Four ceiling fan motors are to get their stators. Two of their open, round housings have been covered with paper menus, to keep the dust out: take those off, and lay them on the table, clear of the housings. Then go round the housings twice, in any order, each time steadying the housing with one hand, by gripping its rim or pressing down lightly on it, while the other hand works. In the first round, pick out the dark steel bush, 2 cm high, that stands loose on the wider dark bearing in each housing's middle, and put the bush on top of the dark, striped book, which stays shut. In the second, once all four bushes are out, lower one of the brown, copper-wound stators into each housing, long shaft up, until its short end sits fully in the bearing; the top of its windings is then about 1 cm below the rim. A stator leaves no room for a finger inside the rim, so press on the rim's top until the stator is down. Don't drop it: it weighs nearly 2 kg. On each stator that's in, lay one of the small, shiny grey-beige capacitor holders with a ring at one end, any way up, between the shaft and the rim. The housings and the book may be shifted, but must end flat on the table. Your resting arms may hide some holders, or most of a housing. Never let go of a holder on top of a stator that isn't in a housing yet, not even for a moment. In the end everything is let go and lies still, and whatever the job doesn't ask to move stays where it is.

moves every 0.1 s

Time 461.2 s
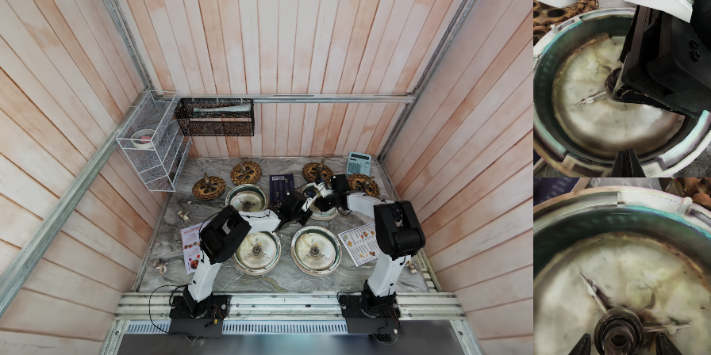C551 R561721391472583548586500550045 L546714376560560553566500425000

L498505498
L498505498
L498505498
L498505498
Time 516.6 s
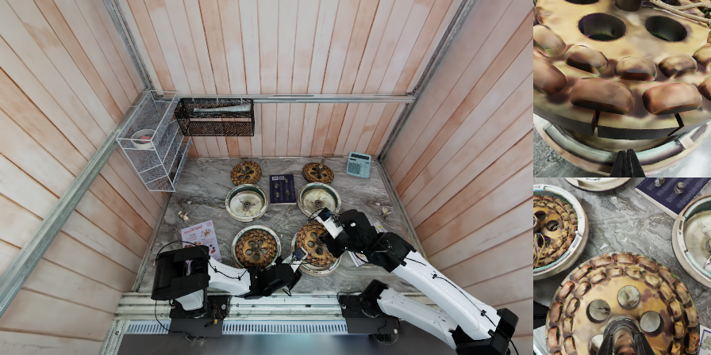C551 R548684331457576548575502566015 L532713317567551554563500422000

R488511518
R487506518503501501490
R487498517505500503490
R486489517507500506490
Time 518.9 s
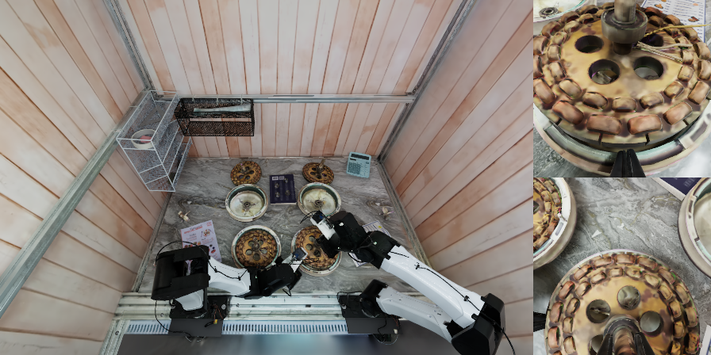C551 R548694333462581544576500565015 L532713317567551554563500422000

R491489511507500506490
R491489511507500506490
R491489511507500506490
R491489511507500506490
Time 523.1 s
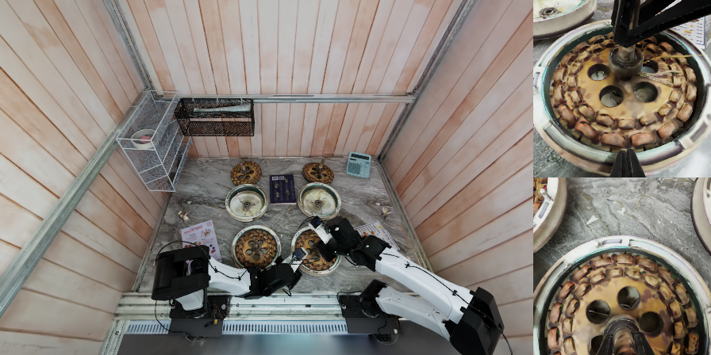C551 R548704333463583542576500565015 L532713317567551554563499422000

R495500507
R496499507
R496499507
R498501503501500501536
R500502498500499500536
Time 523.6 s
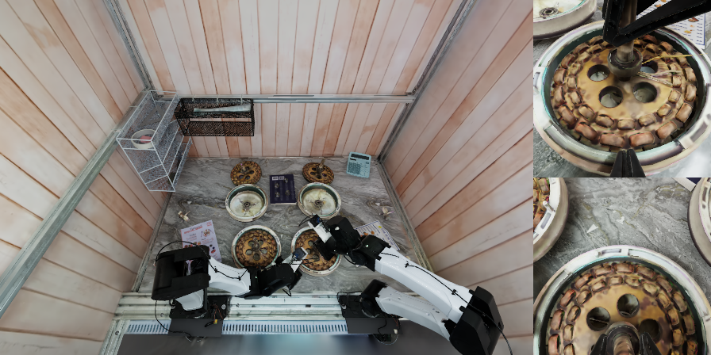C551 R547703334462581544576500565022 L532713317567551554563499422000

R503506494498499498527
R517531478487499489500
R528537466481499484500 L496489498
R535530459479499482500 L494477496
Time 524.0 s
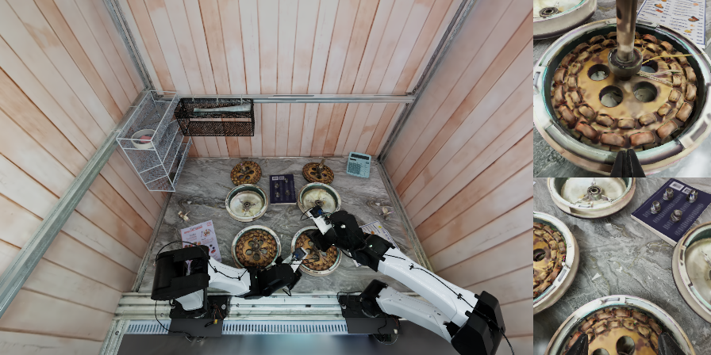C551 R541690341451566557576500565049 L531714317566552554563500422000

R538517454479499482500 L494469503
R540512451478499481500 L500461511501502498500
R540520465476501481500 L511455522502502493500
R541531479474503480500 L519449530503503489500
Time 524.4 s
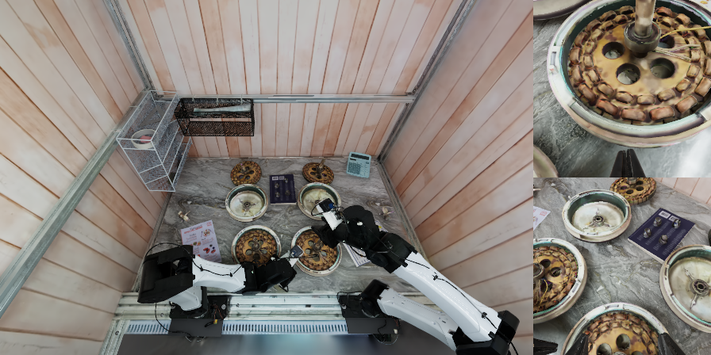C551 R545672340450560562578500563049 L525714319559562551563504422000

R537545483473503480500 L522450525504504487500
R531552489473501482500 L523453524505505486500
R526556494474500485500 L525453526506506486500
R524555495475500486500 L525453528507505485500
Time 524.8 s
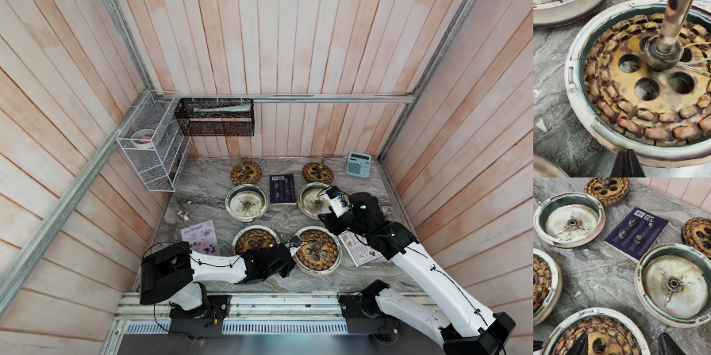C551 R551671349457563565583499556049 L525712326560564548561503421000

R520553500477500489500 L527454531508505485500
R516550503479500492500 L527458530508506486500
R515552506479501493500 L527459532508505486500
R515554509479502494500 L528456533509505485500
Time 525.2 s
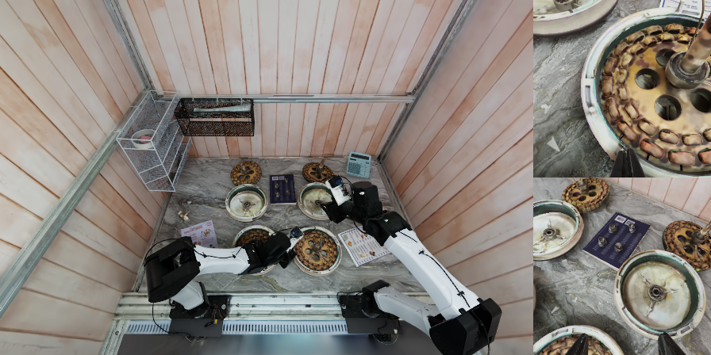C551 R555672361461562569586498550049 L526712333560565546560501420000

R513554510480502496500 L529455534509506484500
R512554511480502497500 L528455535510506484500
R511555512480502497500 L528455537510506484500
R510556513480502498500 L528454537511506485500
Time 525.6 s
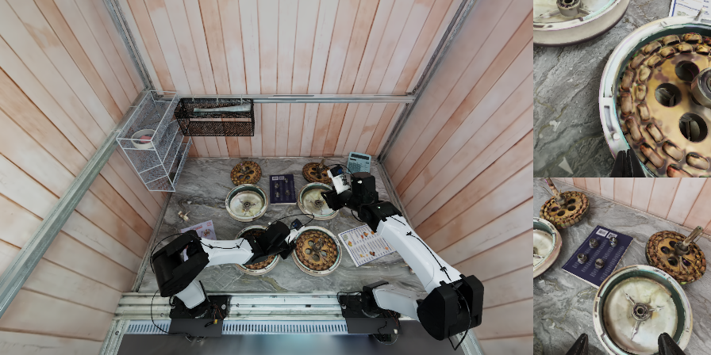C551 R558673374464558573589499545049 L528712340562566543557499418000

R510557513480503499500 L529453538512506484500
R511558513480504499500 L528453538512506485500
R510559514479504500500 L527455538512506485500
R510559515479504501500 L526455539512506486500
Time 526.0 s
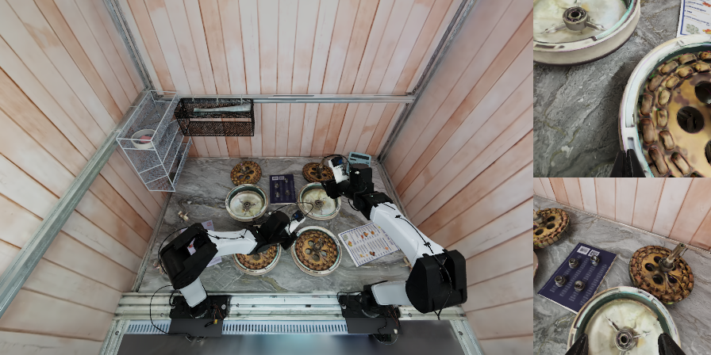C551 R561674389467553578592500539049 L530712348564565540555497417000

R507559501478502500500 L524456531512505486500
R507561500477503500500 L523457531512505487500
R506562502477503501500 L523458532512505488500
R509565512477505502500 L523459539512504488500
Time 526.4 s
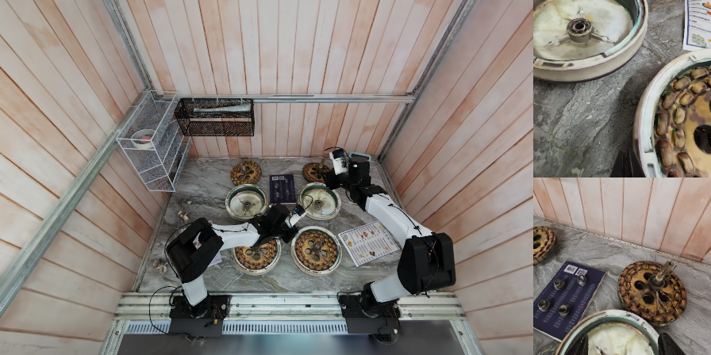C551 R563674400469549582594502535049 L532711354566564538553496415000

R508568500475503500500 L520459533513503488500
R508569500475503501500 L519460532512504488500
R507567504476504501500 L520461533512505489500
R509567513477505502500 L522460540513505488500
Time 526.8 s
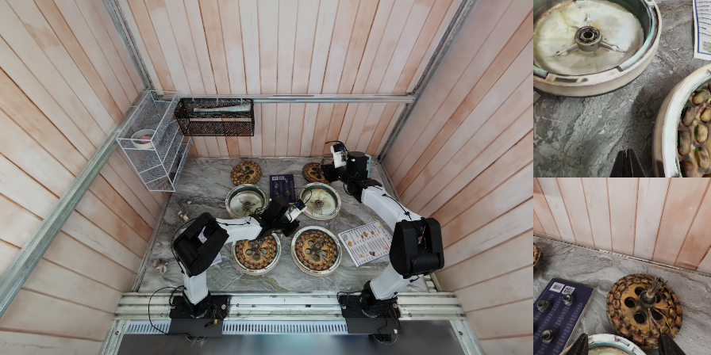C551 R565675411471545584595505530049 L533712361568564536551495414000

R510573516477506502500 L521462542513505489500
R509573501475504501500 L519462532513504489500
R509572501475505501500 L519463531512504490500
R508571502475505501500 L519463531512505490500
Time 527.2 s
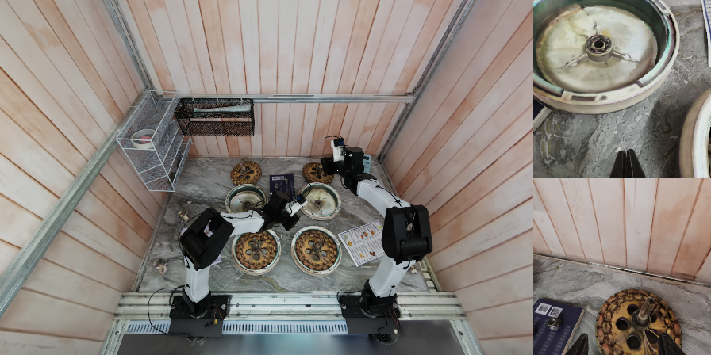C551 R566677420473542586596508526049 L535713366569564535550494413000

R508571500475504500500 L519463532513504489500
R507575489474503499500 L516462526513503490500
R506576479472502498500 L514462519513503490500
R505573475472501498500 L516459517513502490500
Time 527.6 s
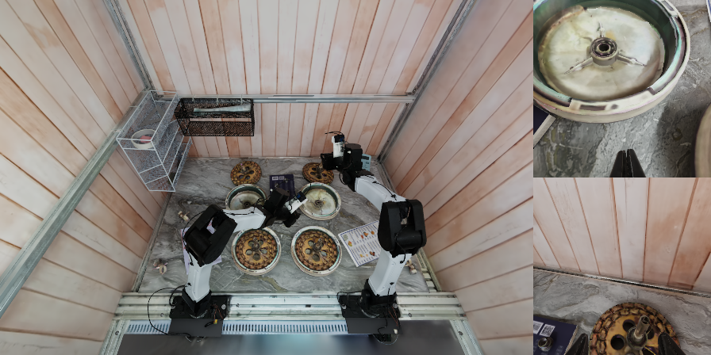C551 R567676426475539589597510523049 L535714370569564533548494412000

R504574475472500498500 L516458518514502489500
R504574475472500497500 L515459519514502489500
R504574475472500497500 L516459518514502489500
R504572474472500497500 L514461518513501490500
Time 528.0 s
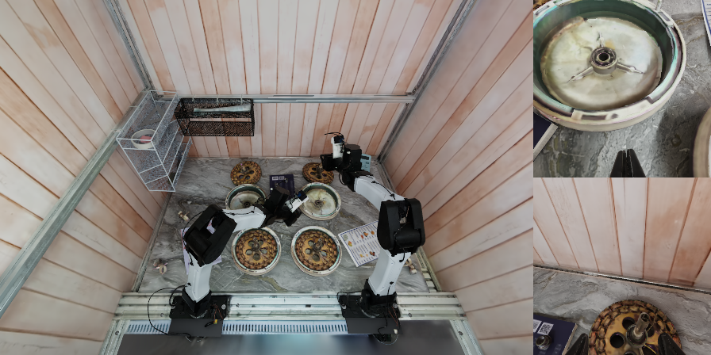C551 R567679427475542587597511523049 L537711371571561534546495412000

R505566482474501498500 L512469520511501491500
R506555489478502499500 L509479520508501493500
R505542497483503500500 L507487518506501495500
R504528500487503500500 L506497515504501497500
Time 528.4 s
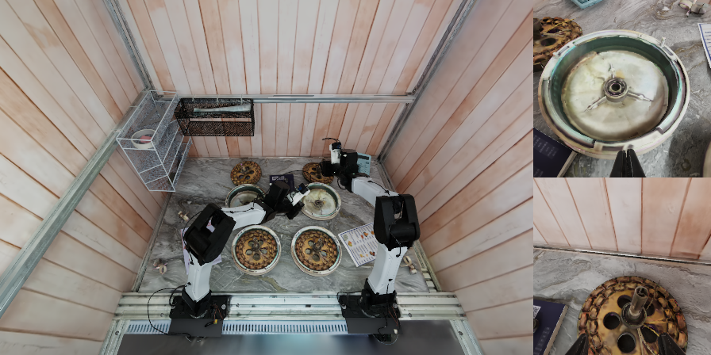C551 R569692427476551583597513520049 L539704376575554538546499411000

R504517501490502500500 L505503510
R503513499491502500500 L505504508
R504515499490502500500 L504501508
R503517498490502500500 L504500509
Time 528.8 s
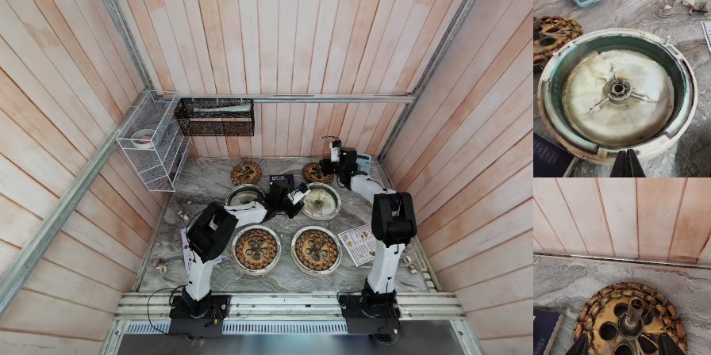C551 R569691431477550583597514518049 L540706378575555537545499411000

R503517499490502500500 L504500509
R503518497490502499500 L503501509
R502516495490501499500 L503501506
R502515492490501499500 L502500504
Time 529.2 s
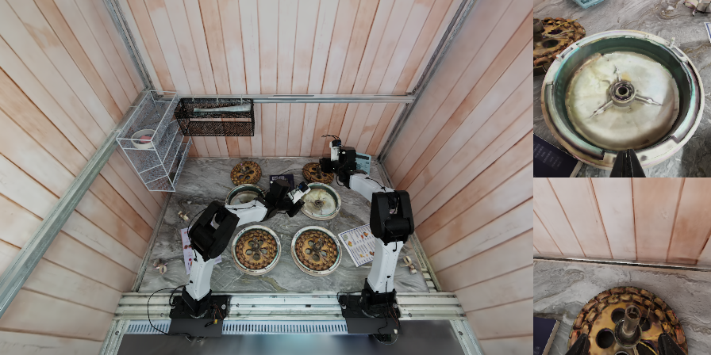C551 R570692433478550584597515516049 L540706380575554537545499411000

R502514491490500499500 L503499503
R502515490490500499500 L503499503
R502515490490500499500 L503499503
R501516490490500499500 L502499503
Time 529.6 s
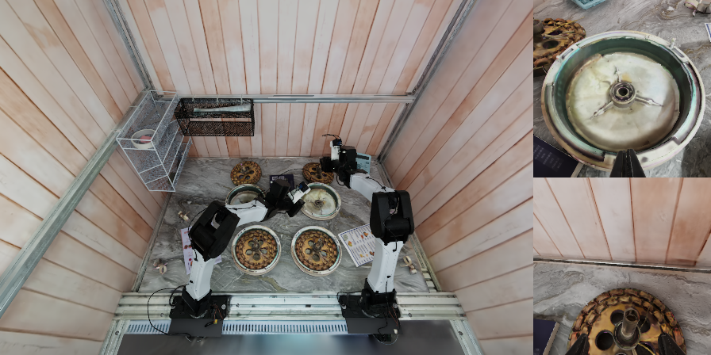C551 R570692433478550584598515516049 L541706380575554538545499411000

R500517489490500499500 L502499502
R500517490491500499500 L501499502
R500515491492500499500
R500511493494500499500
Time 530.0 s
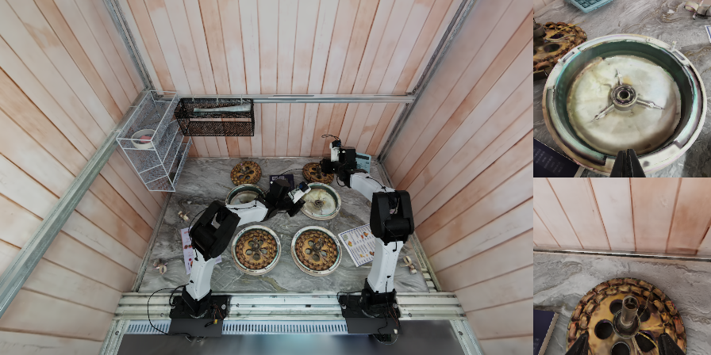C551 R570695431479555580598515515049 L541706381576553538545500411000

R500507496497500499500
R499503498
hold
hold
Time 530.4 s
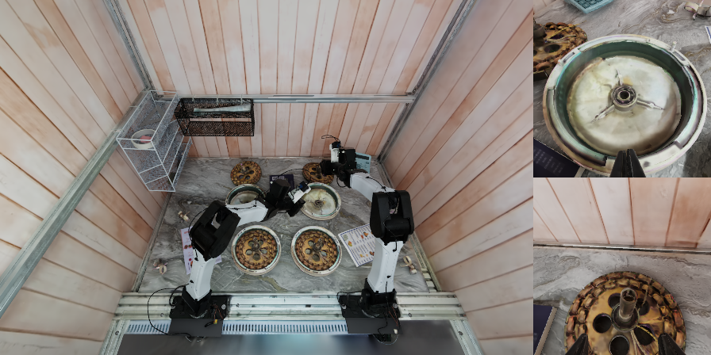C551 R571696430479557579598515514049 L541706381576552538545500411000

hold
R499507509500500500500 L497504503
R498514516 L495508506
R498515518500500501500 L495508507
R497513516 L497508504
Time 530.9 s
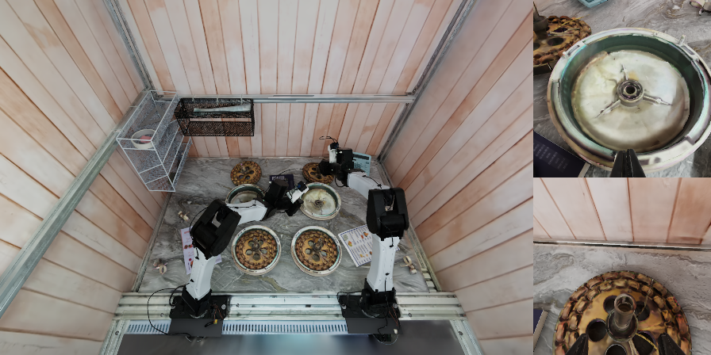C551 R570702434480560578598515514049 L539709382575553538546499411000

R497506515 L500505501
R496500515503499501500 L502504499
R497497512503500501500 L502503499
R497498510503499501500 L501505498
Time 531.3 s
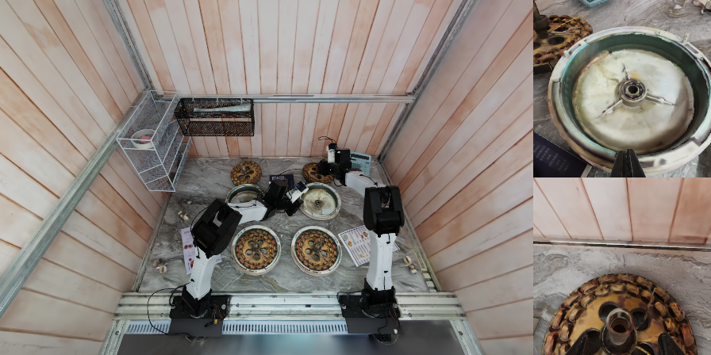C551 R570705437480560578598515514049 L540710383576553539546499411000

R497499509 L500505497
R496500509 L500505497
R496501509 L500507497
R496500510 L499509497
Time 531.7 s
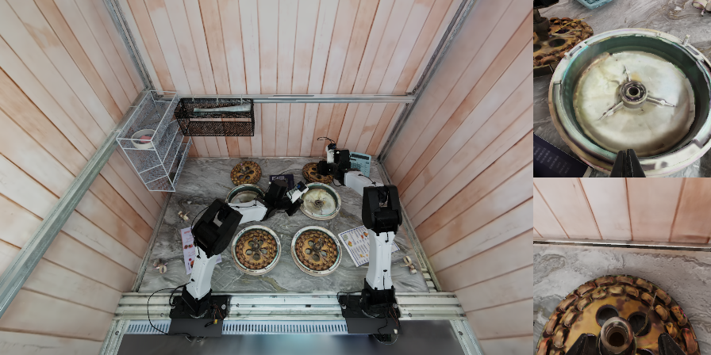C551 R570707438480560577598515514049 L540710384576552539546500411000

R496499510503500501500 L499510496
R496496508503500501500 L499508496
R496494505503500501500 L498507496
R496493504503499501500 L498506495
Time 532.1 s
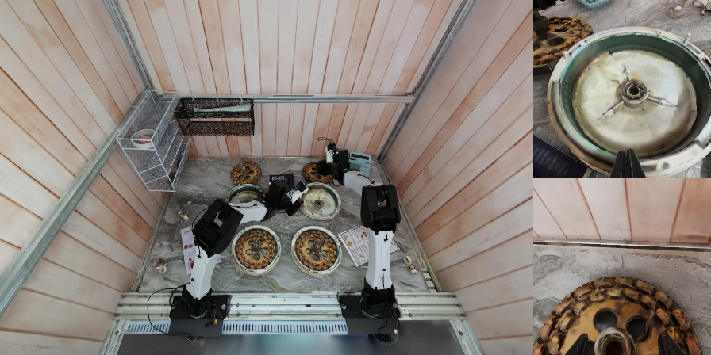C551 R570708439480560577598516513049 L540710384576552539545500411000

R496493504503499501500 L498507495
R496493504503499501500 L498507495
R496494504 L498507495
R497496502 L498505496
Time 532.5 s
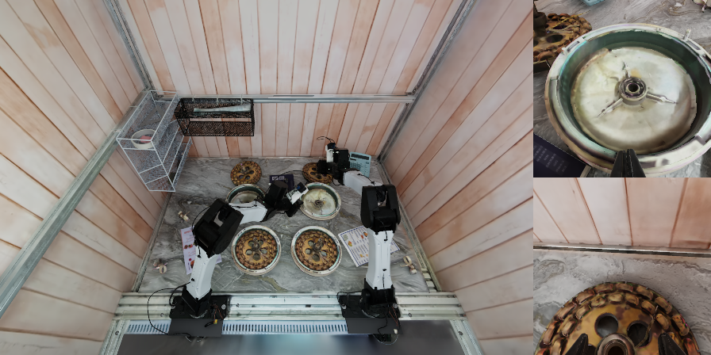C551 R570707440480558579598516514049 L540711383576552539545500411000

R497498501 L500503497
L500501499
hold
hold
hold
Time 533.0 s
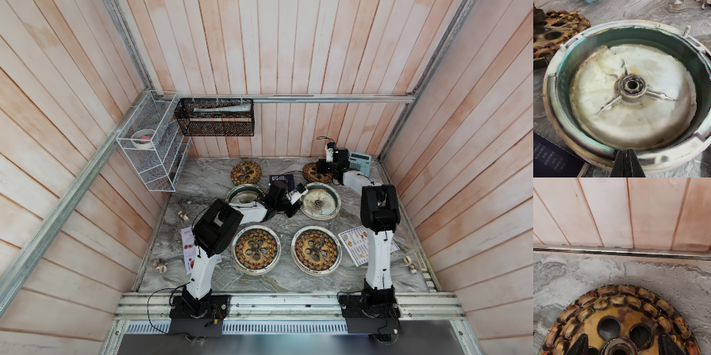C551 R569706441479558579598516514049 L539712383576553538545500411000

R500501500500500500460
R500501500500500500460
R500501500500500500470
R503502500499501500486
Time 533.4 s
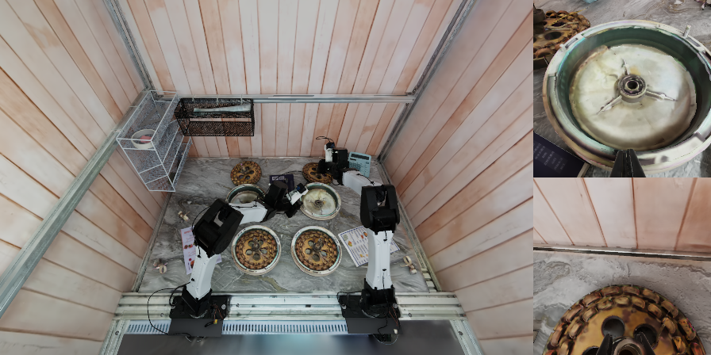C551 R568706441478557579598516515015 L539712383576553538545500411000

R504502500499501500486
R504502500499501500486
R503487505504501501490
R501472509509501501490
R499457513514500502490
R498442516518500503490
R499443516518500503490
R498443516518500503490
R499443516518500503490
R498443516518500503490
R499443516518500503490
R499443516518500503490
R499444516518500503490
R499444517518500503490
R499445517519501503490
R499445517519501503490
R499445518519501502490
R500446518519501502490
R500446518520501502490
R501447519520501502490
R501447519520501502490
R500446519520501502490
R500446518520501502490
R500447518520501502490
R501447519520501502490
R501447519520501502490
R501447519520501502490
R500446519520501502490
R500446518520501502490
R500446519520501502490
R501447516520501502490
R501447514520501502490
R500447512520501502490
R500447510520501503490
R501447510520501502490
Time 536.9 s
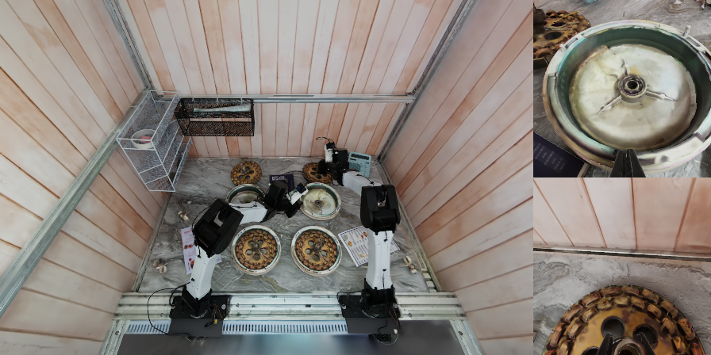C551 R568706440479556580598516515015 L539712383576553538545500411000

R501447511519501502490
R501447511518500502490
R501447511518500502490
R501447511518500502490
